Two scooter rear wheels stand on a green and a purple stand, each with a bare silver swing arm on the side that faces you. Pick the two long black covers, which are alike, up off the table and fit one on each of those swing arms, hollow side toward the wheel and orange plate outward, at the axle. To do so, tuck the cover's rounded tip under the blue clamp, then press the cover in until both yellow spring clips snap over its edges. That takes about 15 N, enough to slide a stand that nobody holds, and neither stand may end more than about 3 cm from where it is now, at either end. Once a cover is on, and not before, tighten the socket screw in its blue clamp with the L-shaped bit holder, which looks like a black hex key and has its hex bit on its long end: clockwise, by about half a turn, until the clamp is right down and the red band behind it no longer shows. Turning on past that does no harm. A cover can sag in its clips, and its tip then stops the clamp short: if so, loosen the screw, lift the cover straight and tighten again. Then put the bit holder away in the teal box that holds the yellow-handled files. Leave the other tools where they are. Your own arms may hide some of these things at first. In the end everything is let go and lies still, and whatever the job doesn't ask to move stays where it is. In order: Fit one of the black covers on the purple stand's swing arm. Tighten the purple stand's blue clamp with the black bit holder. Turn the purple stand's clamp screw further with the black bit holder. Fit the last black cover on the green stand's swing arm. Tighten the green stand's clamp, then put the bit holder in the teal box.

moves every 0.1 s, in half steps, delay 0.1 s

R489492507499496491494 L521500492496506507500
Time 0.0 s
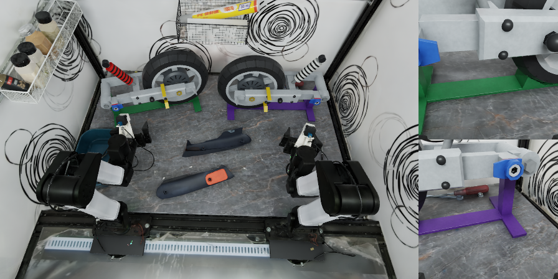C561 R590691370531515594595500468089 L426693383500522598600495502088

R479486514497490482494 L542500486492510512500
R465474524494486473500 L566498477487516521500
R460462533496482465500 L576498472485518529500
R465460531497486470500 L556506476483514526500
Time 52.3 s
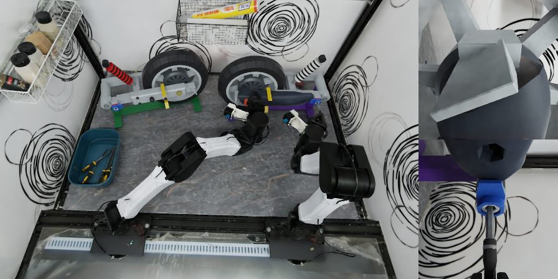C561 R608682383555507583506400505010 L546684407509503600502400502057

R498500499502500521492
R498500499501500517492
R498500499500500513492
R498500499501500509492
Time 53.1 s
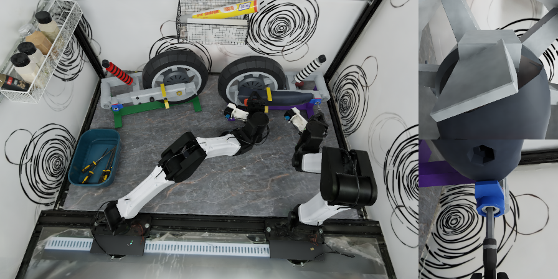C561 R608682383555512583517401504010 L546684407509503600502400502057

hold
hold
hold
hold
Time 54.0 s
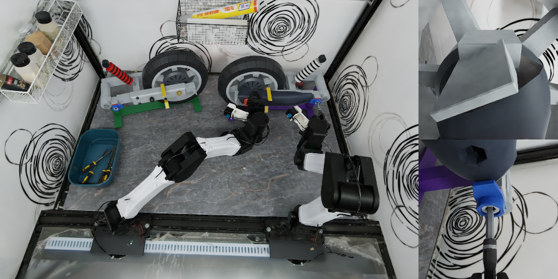C561 R608682383553519583529404504010 L546684407509503600502400502057

R498500506503500556492
R498500506503500558492
R498502506503500558492
R496500505502500559492
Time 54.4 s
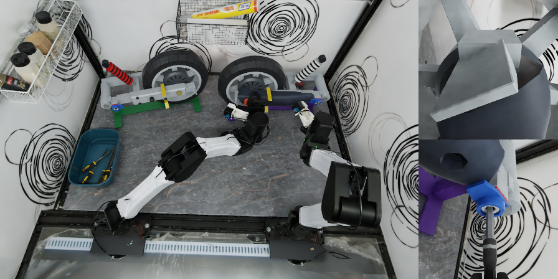C561 R608682383546533583553415504010 L546684407509503600502400502057

R496500505504502560492
R496500505502502559492
R498500508503502558492
R497500510503502558492
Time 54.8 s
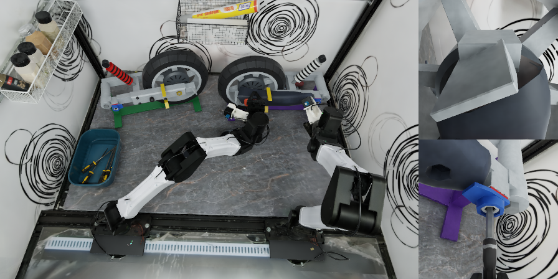C561 R608682384536544582575434503010 L546684407509503600502400502057

R497500510503502558492
R497500510504500558492
R496500511504500558492
R496500511504500558492
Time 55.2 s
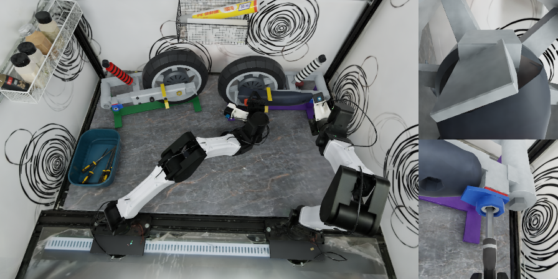C561 R608682384523552582590457502010 L546684407509503600501400502057

R496500513503500558492
R496500511503500558492
R496498511503500558492
R496500511503500558492
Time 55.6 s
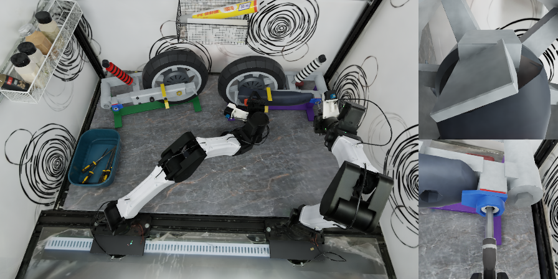C561 R608682384508556582599485500010 L546684407509503600501400502057

R496500511503500558492
R496498511503500558492
R496498511503498558492
R498498512504498558492
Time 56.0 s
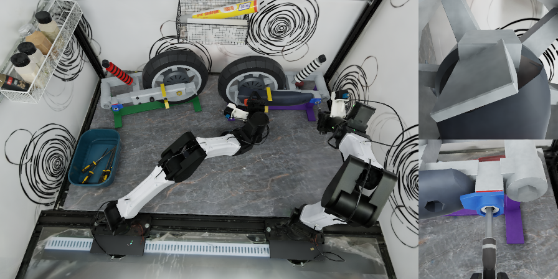C561 R608682384494556583599513499010 L546684407509503600501400502057

R498498512504498558492
R496498511503498558492
R496498511503498556492
R498498512503498556492
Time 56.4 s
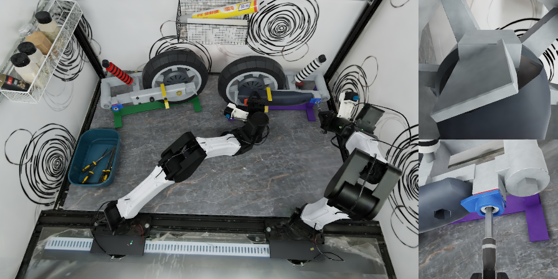C561 R609682384479551583591541498010 L546684407509503600501400502057

R498498512505498556492
R498498512504498558492
R498498512505498556492
R498498512503498556492
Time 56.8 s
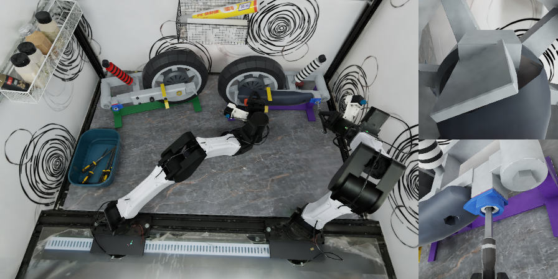C561 R609682384466542584576565498010 L546684407509503600502400502057

R499498510503498556492
R499498510506498554492
R499498510506498554492
R499498510506498552492
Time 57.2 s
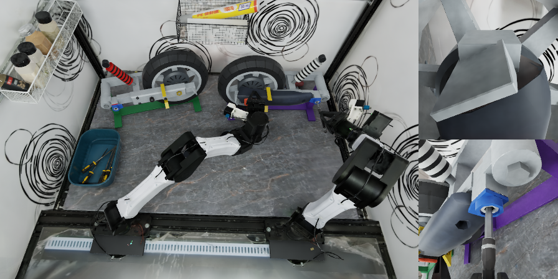C561 R608682384456531584553585497010 L546684407509503600502400502057

R499498508506498552492
R501498509506498552492
R501498509506500552492
R503496509507500551492
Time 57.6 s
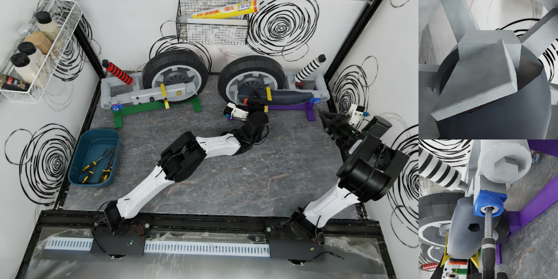C561 R608682385449516585526596497010 L546684407509503600502400502057

R503496509507502551492
R501494509506502548492
R499494508504504545492
R499492508502506532492
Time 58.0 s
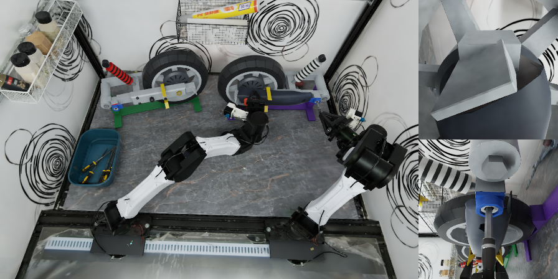C561 R609682385445502584502600499010 L546683407509503600502400502057

R500492506502506520492
R500494506503506509492
R499496508505508504492
R499498508507508498492
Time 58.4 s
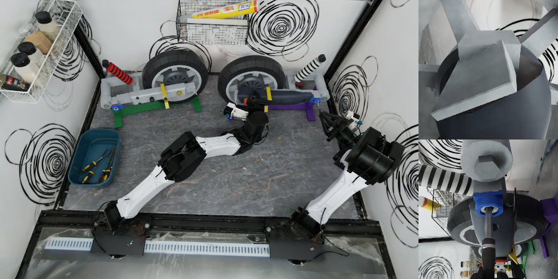C561 R609682385445497584489599496010 L546683407509503600502400502057

R500498506509508497492
R500498506508506494492
R500498506508504494492
R502496507508504496492
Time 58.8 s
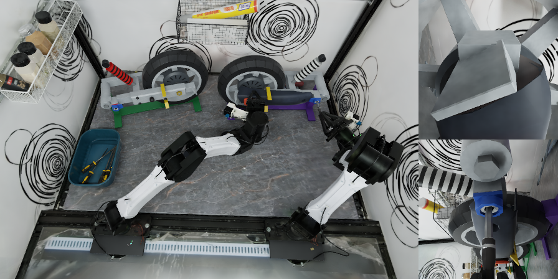C561 R609682385447496584488599497010 L546683407509503600502400502057

R502496507506504496492
R502496507505504497492
R503496505505504497492
R501496504505502497492
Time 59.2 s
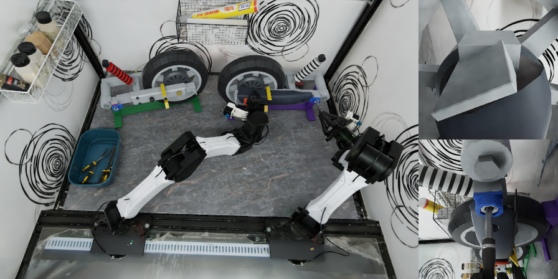C561 R609682385447496585489599498010 L546683408509502600501400502057

R501496503505502497492
R503496503505502497492
R502496494504502493492 L501498498501502498532
R502494486506502489492 L503498499501502498532
